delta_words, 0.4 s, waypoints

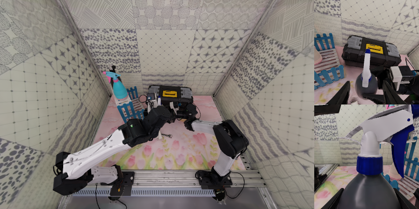R 33 560 387, -100 -8 3, 3 2 100, 72. L 2 431 335, 12 36 93, 98 -21 -5, 50. Camera 801, 0 77 64, 100 0 0

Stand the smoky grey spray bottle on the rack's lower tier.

R right 0 tipaway 0 close 6 L right 6 down 11 away 29 tipaway 0
